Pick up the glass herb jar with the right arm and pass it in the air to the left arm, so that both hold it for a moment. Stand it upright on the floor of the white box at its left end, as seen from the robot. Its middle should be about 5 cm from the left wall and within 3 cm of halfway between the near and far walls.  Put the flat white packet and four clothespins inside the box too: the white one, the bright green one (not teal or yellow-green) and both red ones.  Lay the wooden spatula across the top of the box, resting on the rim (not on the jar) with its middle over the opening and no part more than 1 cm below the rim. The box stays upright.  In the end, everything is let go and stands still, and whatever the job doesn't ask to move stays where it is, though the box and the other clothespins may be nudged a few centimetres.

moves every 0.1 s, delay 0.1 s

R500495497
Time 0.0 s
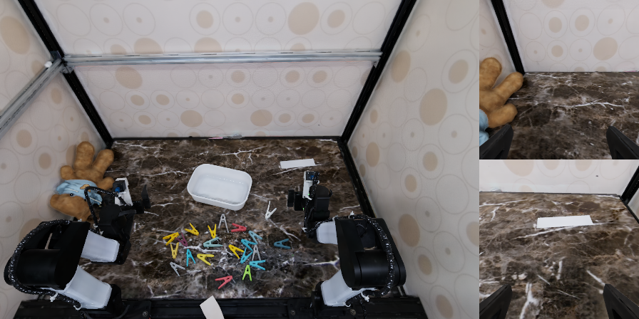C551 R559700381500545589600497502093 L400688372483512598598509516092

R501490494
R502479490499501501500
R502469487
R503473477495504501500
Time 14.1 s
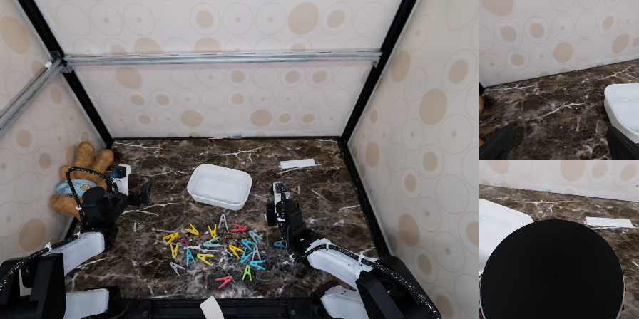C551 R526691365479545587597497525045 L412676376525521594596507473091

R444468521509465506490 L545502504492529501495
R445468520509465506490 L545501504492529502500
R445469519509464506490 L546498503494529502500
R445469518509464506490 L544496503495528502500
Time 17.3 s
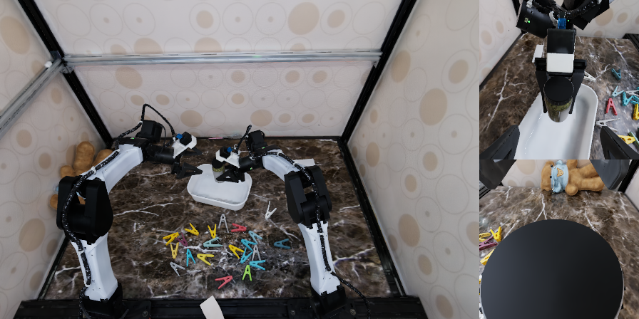C551 R477690389409540491489498599045 L465672390590542514514502401080

R499496497499498503490
R499498499
hold
hold
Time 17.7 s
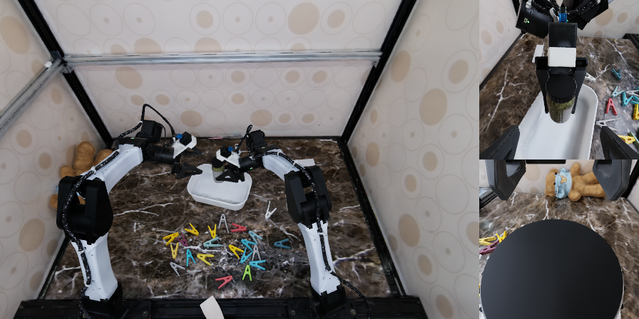C551 R477688388408537488487499599045 L465672390590542514514502401080

hold
hold
L509503504
L518504507
L527508509
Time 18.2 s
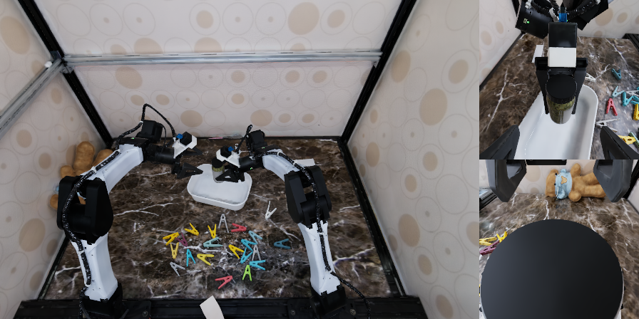C551 R477688388408537488487499599045 L467672390590541513513502401080

L529510509
L522509510501498501500
L516508510501497501500
L512508510501496502500
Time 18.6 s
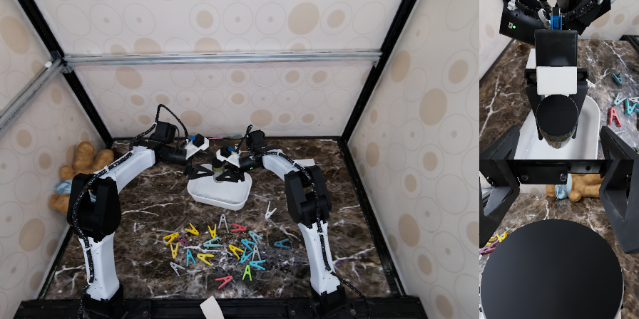C551 R477688388408537488487499599045 L476675390591541510510502401079

L511508510501496502500
L509508508501496502500
L508508507500496502500
L506508506500496502500
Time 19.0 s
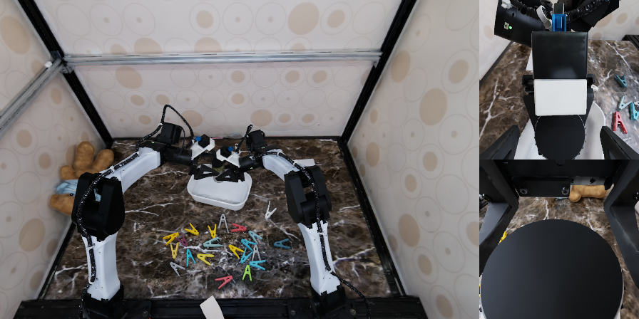C551 R477688388408537489487499599045 L480676392591540511510503401079

L505509505500496502500
L505511504499496502500
L505513503499497502500
L502513503498497502500
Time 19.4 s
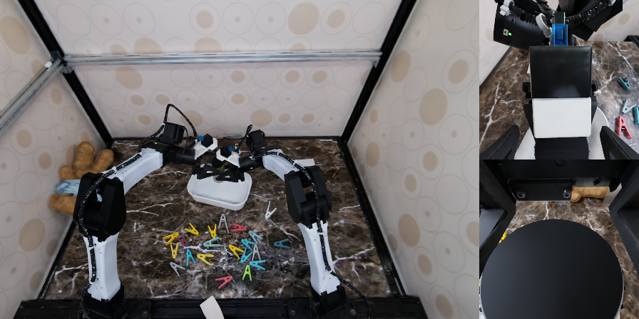C551 R477688388408537489487499599045 L482675392591540512511504401079

L499513503498496502500
L497512503498496502500
L497511503498496502500
L497508503499497502460
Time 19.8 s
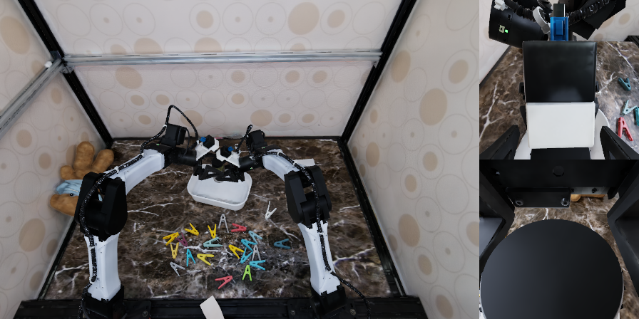C551 R477689389408538489487499599045 L483677392591540512511503401079

L497508503499497502460
L498507502499497502460
L498506503499497502460
L498505503499497502460
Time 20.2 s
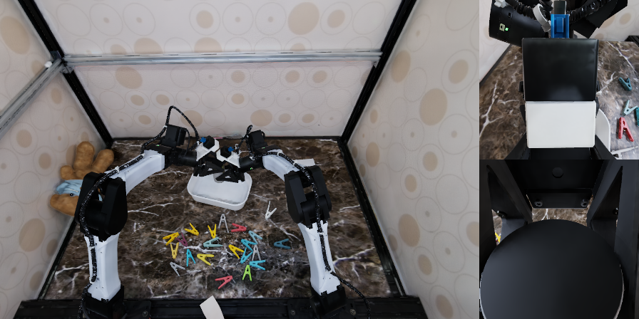C551 R477689389408538489488499599045 L483678392591540512512503401045

R500498499 L498504502499498502460
R500497499 L498503502499498502490
R500497499 L498503502499498502490
R500497499 L498503502
R500497499 L498503502
R500497500 L498503502
R499497500 L498503501
R499497500 L499502501
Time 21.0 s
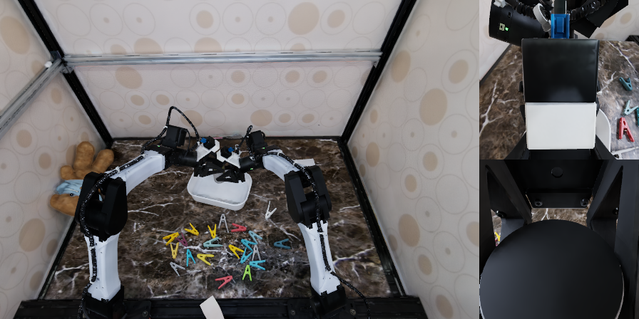C551 R477690389408538489488499599045 L483678392591540512512503401045

R499497500 L499502500
R500497501 L499502500
R500497501 L499502500
R500497501 L499502500
R499497500
R499497500
R499497500500500501528
R500497501500500501528
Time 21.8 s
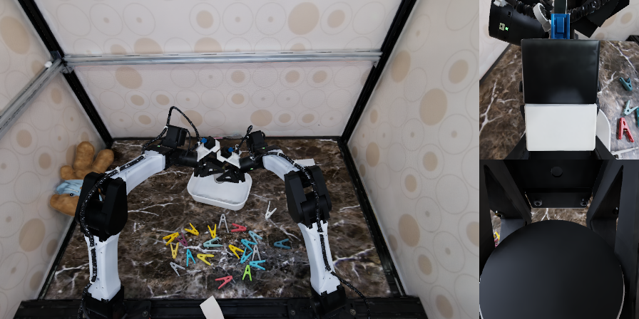C551 R477690388408538489488499599046 L483678392591541512512503401045

R500497501500500501525
R500499500 L504491497502504495490
L506486496503506493490
L506486496503506492490
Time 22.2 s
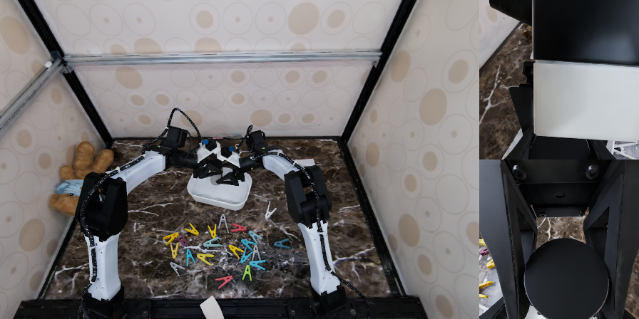C551 R477689388408537488487500599072 L481682393586548517518501402045

L507486495503506493490
R512501500 L506487495502506493490
R524502499 L505489495501505494490
R536500501500501498500 L495495497501504496490
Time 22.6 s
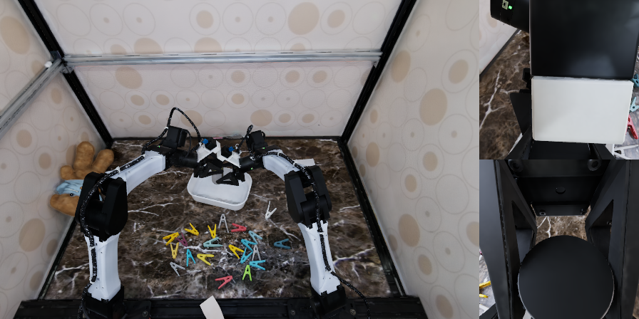C551 R478689389408537489488499599072 L482680393588544515516502401045

R543496503500502498500 L484502499501503497490
R541491506500506495500 L473509503
R535486510500509493500 L466516504
R533489513501511491500 L466522505
